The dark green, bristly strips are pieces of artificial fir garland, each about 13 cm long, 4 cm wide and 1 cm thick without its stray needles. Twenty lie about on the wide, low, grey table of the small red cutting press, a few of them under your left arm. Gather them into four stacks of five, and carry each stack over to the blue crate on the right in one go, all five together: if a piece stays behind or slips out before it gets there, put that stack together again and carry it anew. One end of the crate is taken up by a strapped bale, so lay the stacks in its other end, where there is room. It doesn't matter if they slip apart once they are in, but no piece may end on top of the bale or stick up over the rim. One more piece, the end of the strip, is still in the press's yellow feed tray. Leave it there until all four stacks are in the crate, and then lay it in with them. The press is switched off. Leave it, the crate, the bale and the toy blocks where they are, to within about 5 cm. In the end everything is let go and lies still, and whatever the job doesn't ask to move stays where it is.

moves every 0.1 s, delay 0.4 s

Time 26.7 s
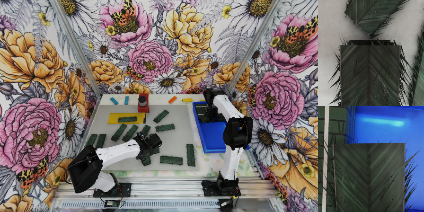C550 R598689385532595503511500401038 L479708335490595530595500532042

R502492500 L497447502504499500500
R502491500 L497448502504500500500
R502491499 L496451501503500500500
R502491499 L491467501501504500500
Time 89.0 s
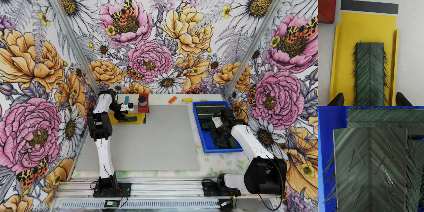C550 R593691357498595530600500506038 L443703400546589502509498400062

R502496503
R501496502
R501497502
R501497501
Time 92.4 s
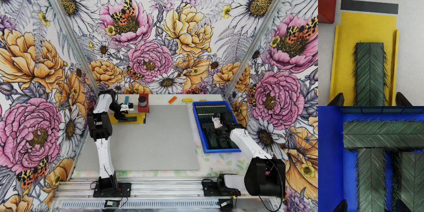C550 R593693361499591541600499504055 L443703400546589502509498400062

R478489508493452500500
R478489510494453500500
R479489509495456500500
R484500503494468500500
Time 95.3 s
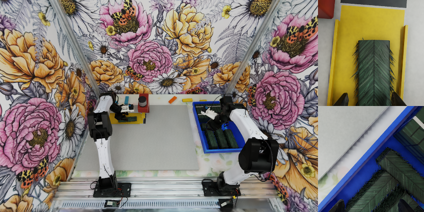C550 R585684370477595523571500571062 L443708401546589504510500400052

L500506498
L500504498
L500504498
L500504498
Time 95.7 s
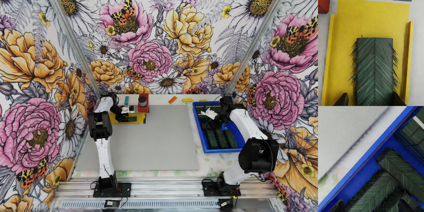C550 R585684370477595523571500571062 L443711401546589504510500401052

L500504498
L500503498
L500503498
L500503498
L500503498
L500503498
L500503498
L500503498
L500502498
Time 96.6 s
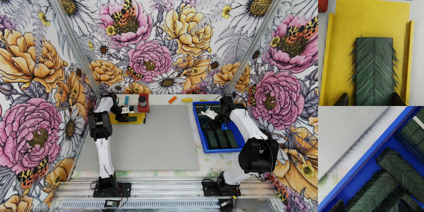C550 R585683370477595523571500571062 L443712401546589504510499401052

L500503498
L500500498499500501475
L500498498499500501475
L499498497498500502486
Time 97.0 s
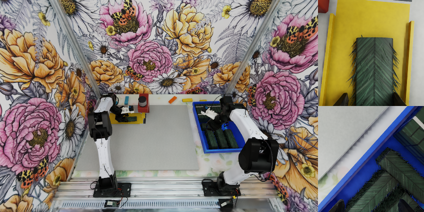C550 R585683370477595523571500571062 L443712401547588504511499401052

L500498497498501502490
L500482498499501502490
L500466499500500502490
L499443499505500502490
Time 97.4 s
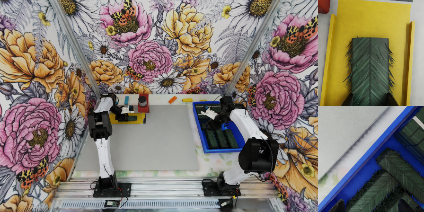C550 R585683370477595523571500571062 L443712401547588505511500401038

L499425499510500503490
L501437491512500503490
L502447486514500503490
L511465469511499502490
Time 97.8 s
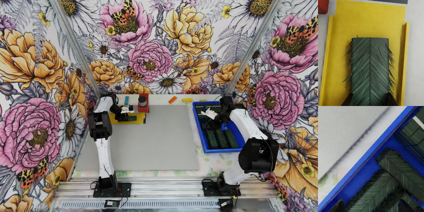C550 R585683370477595523571500571062 L443709401547588503510498401038

L518479459508498501490
L528484455506497501490
L537481458508496501490
L549479467510495501490
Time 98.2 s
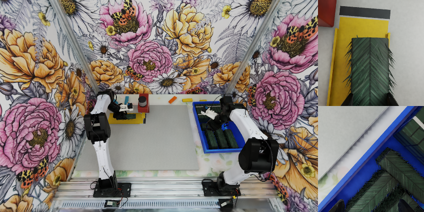C550 R585683370477595523571500571062 L444698395546589506511501401038

L557481473510493501490
L567484485510493500490
L573486494509492499490
L579487509509492498490
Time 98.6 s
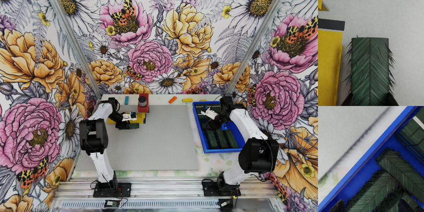C550 R585683370477595523571500571062 L453699375546589502511497401038

L583486520509493497490
L576491524508494497490
L568499524505495497490
L550497523506495497490
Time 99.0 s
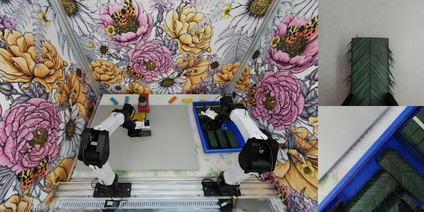C550 R585683370477595523571500571062 L476700362545589502510498401038

L537491522507496497490
L522492520508496497490
L513498517508497497490
L506505512506498498490
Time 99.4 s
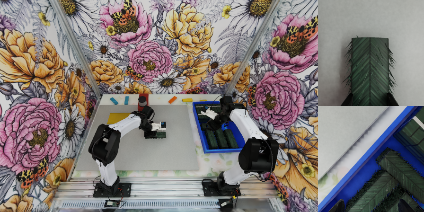C550 R585683370477595523571500571062 L500704362544590501508497400038

L503511506504499499490
L503507506503499499490
L504500508505499498490
L504499508505499499514
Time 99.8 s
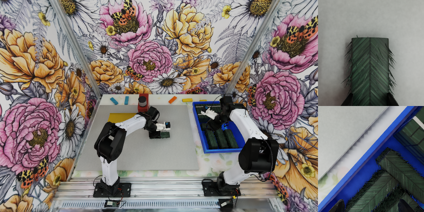C550 R585683370477595523571500571062 L505708364544590502510497401038

L504499508505499499512
L504484508505499500509
L503469507505499500500
R492500499500498500500 L502454507506499499506
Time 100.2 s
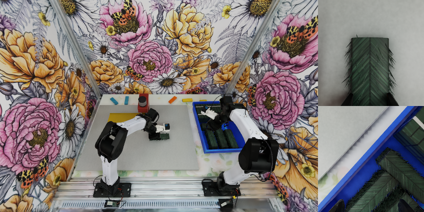C550 R585683370477595523571500571062 L504711363545590501510496401039

R485499499500496500500 L503439508508499497506
R470500499501492500500 L496444510509496497500
R460500500502489500500 L486455510508493498500
R445499502504485500500 L470468505505489501507
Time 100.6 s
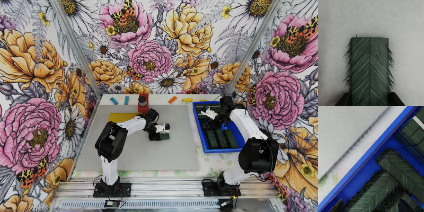C550 R585683370477595523571500571062 L504711363544590501510496401050

R435497505506482500500 L456476501503486503507
R426500505505480501500 L441475497502482504500
R423504504504479501500 L435470497504481505500
R423511500503478501500 L430469499505480505500
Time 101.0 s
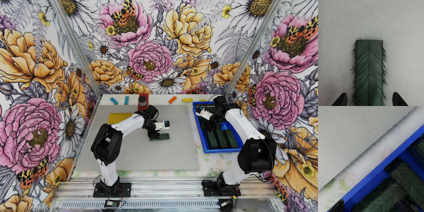C550 R575684369475595521563499578062 L502701363544590503513498401056

R424515497502477501500 L428472499505480505500
R425516494502476501500 L427478499504481506500
R424516494502475502500 L427483498504482506500
R426517493501475503500 L434486499504484506500
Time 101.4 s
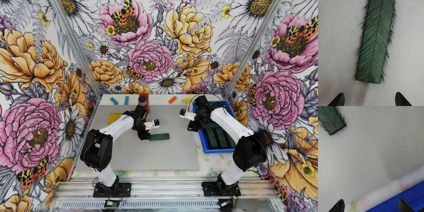C550 R550684369470594517541496591062 L483699361538592508530496405061

R428519491500476503500 L441488499505486505500
R439518491498480503500 L460493501504490503500
R449517490498483502500 L475498501503493501500
R471518491496489500500 L489496503503497501500
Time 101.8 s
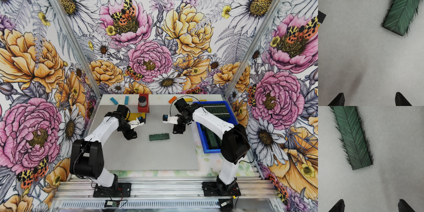C550 R525691367467594509515496599062 L460696360531594514553496415061

R487521491495494497500 L495493505504499501500
R498516492495497497500 L497490507505500501500
R500510493496499498500 L497490508505500501500
R499503494 L497490508506500501500
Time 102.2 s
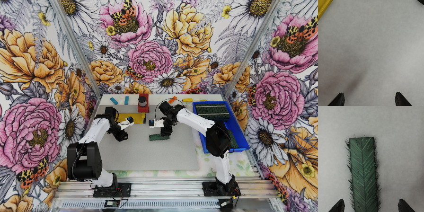C550 R506697366465594502495496600062 L447698358527595515564494423061

R499501494 L498490507505501501500
R499501495 L498490507505501501500
R499501495 L499491506505501501500
R499501495 L499491506504500501500
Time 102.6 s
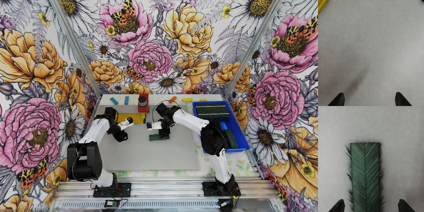C550 R504702365468595498492499600062 L446698358527595515564494423061

R499501495 L499493505504500501500
R499501496 L499496504
R500501498
hold
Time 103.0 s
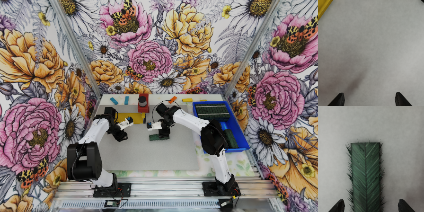C550 R504702364468595498492499600062 L446697358527595517563496423061

hold
hold
hold
R498507501502499501506
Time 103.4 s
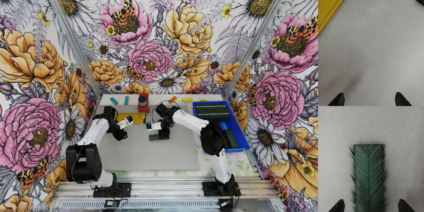C550 R504702364467594497492500600062 L446695360526594520563499423061

R494513502503499502506
R495518501503499502500
R495518502503499502500
R496517503502499502500
R497515503
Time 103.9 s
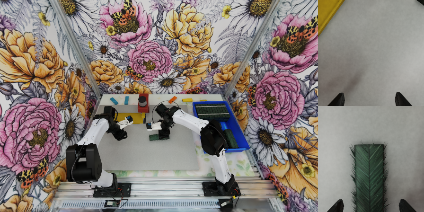C550 R504703363467594497491501600066 L446695360526595520563499423061

R499514502501500500500
R501514501499500499500
R501511501
R501508501
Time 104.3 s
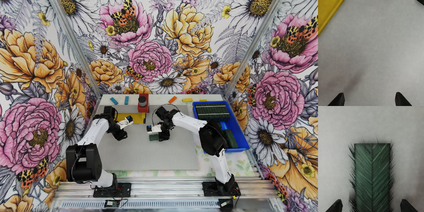C550 R504708362467594497491500600067 L446695360526595520563499423061

R501505502
R501505502
R501505501
R501505501
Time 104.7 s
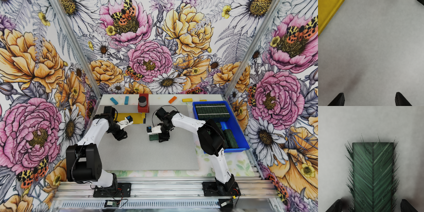C550 R504710362467594496491501600067 L446695360526595520563499423061

R501505501
R502505500
R502505499
R502505499
R502505499
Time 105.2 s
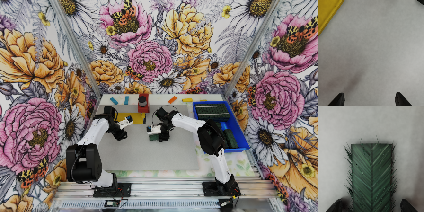C550 R503710363467594497490500600067 L446695360526595520563499423061

R502502499499500498460
R502500498499500498460
R503500499500500498477
R503499500500501498490
